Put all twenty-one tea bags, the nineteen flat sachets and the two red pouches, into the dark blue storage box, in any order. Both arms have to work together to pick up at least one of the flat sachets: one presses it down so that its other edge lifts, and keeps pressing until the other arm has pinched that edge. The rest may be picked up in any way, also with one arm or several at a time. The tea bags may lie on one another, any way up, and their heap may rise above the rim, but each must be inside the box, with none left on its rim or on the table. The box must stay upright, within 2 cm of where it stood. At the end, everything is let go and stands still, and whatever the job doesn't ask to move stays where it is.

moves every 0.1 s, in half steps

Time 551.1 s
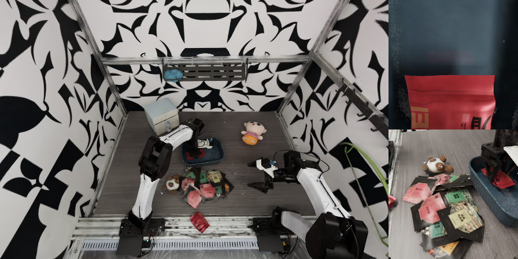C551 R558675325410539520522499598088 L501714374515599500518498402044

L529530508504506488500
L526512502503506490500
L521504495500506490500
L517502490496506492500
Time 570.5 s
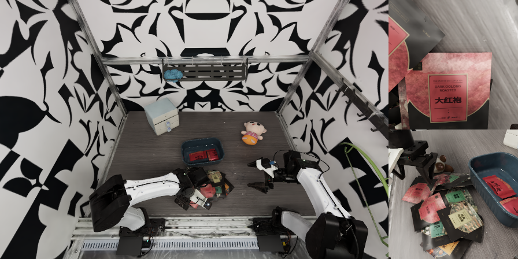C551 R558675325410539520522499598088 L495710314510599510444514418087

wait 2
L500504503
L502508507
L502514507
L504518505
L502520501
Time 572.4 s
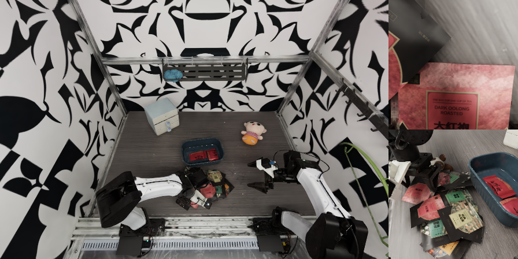C551 R558675325410539520522499598088 L495718316511599511446515417087

L496512495
L496510495498504503495
L496508495498504503495
L495508494498504503495
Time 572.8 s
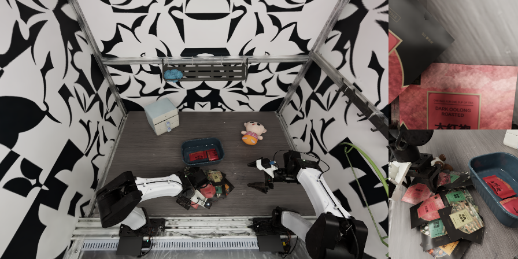C551 R558675325410539520522499598088 L496718316512599511446516417083

L495508494498504503495
L496506495498504503495
L496506495498504503495
L496504495498502503495
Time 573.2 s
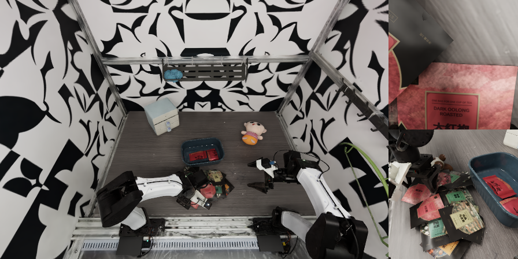C551 R558675325410539520522499598088 L496719316512599511445516418078

L496504495498502503495
L496504495498502503495
L496504495498502503509
L496504495
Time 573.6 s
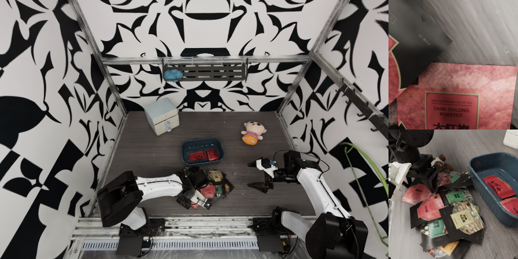C551 R558675325410539520522499598088 L496719316512599511445516418078

L496504495
L496502495
L496502495
L496502495
L495502496
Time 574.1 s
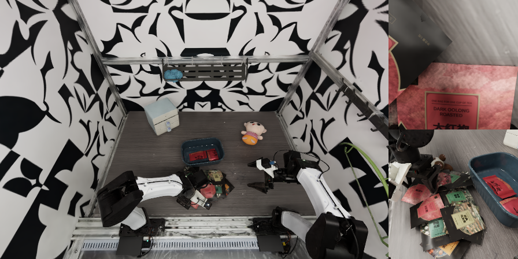C551 R558675325410539520522499598088 L496719316512599511445516418078

L495502496
L496502495
L496502495
L496502495
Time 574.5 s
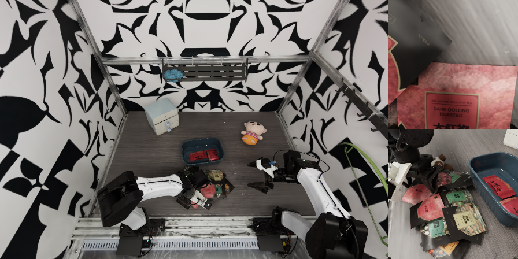C551 R558675325410539520522499598088 L496719316512599511445516418078

L495502496
L493470492
L491438489
L491398489
L498364499501498496500
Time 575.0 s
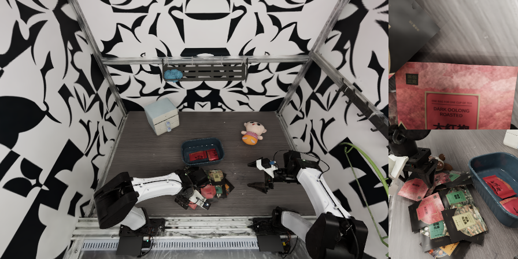C551 R558675325410539520522499598088 L494712315508599509444512418078

L509342539499476487500
L507338569493458485500
L504372617485438484500
L504410647477428483500
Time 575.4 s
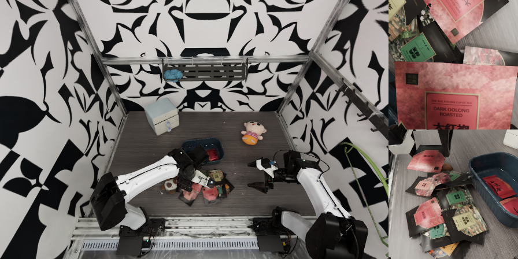C551 R558675325410539520522499598088 L497691327514598511458516411078

L507456664473430486500
L515476672475436484500
L523484665479438482500
L526488658481436479500
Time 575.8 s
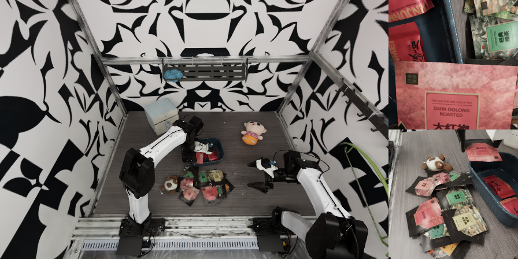C551 R558675325410539520522499598088 L497690361515599503498503400078

L522524613487454483500
L517558572492472487500
L514582528494486491500
L516588519501492491500
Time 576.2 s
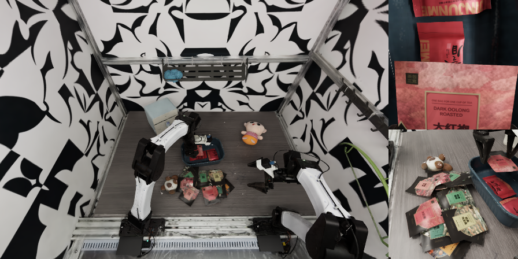C551 R558675325410539520522499598088 L497699371517599499512497401078

L518572516504494491500
L520552520508494489500
L523518527511494488500
L521498523511496488500
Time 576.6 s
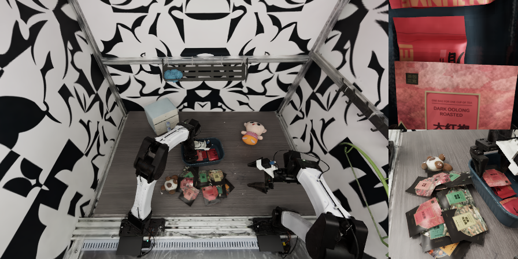C551 R558675325410539520522499598088 L497712370517598497512495401078

L520488520510496490500
L517488515506496492500
L515488511505496494500
L513486509503496492500
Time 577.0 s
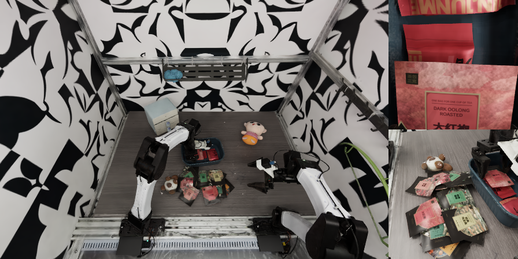C551 R558675325410539520522499598088 L498712372519598500513497401078

L511488508505496494500
L510488507504498495500
L506490505
L502490504
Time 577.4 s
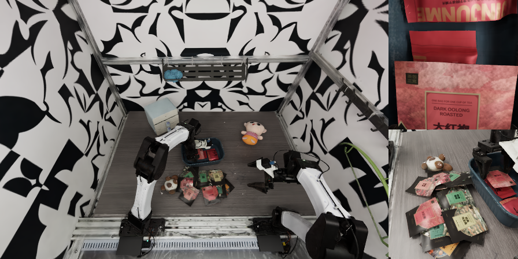C551 R558675325410539520522499598088 L499712373521598500514497401078

L502490504
L502490504
L502490504
L500490503
L502490504
L500492503
L500492503
L500494500
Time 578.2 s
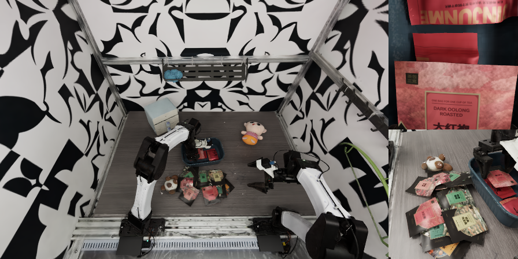C551 R558675325410539520522499598088 L499711373521598501514498401078

L500494500
L500494500
L498496499
hold
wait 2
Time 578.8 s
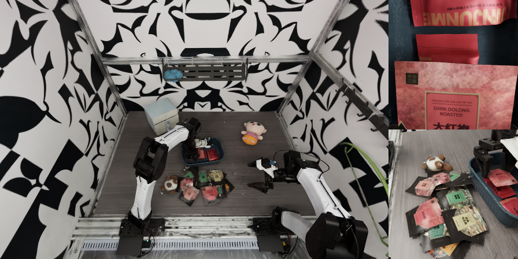C551 R558675325410539520522499598088 L500710373522598502514499401078

L498504499
hold
L498504499499500502514
L498504499499500502510
L498504499499500502506
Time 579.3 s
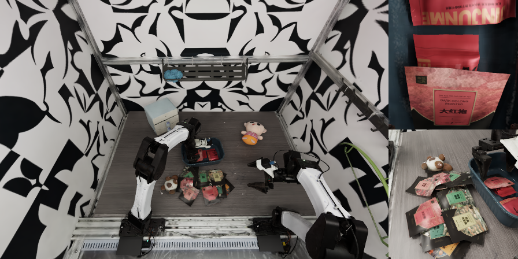C551 R558675325410539520522499598088 L499710373521598501514498401087

hold
hold
hold
L500472500
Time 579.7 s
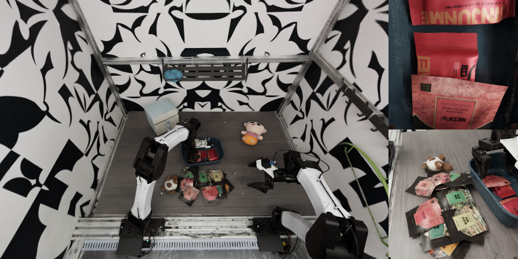C551 R558675325410539520522499598088 L499710373521598501514498401087

L500442500
L513418485499486502500
L524408463496472502500
L535430439490444507500
